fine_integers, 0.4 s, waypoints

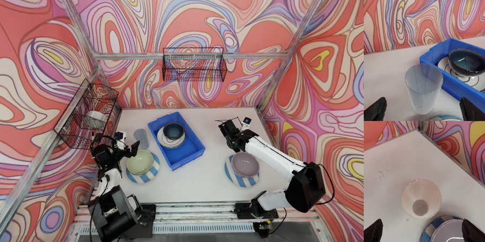R 333 -260 198, 60 -51 -61, -62 -78 4, 89. L 325 351 181, 91 -34 -25, -34 -94 3, 90. Camera -128 66 890, 64 0 -77, -1 -100 -1
33335,-26050,19838,24258,-8222,11600,8908,32510,35101,18063,22846,-3715,17559,8971

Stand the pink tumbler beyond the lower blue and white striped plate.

33407,-26317,21357,23823,-8408,12149,9020,32515,35084,18050,22844,-3717,17552,8996
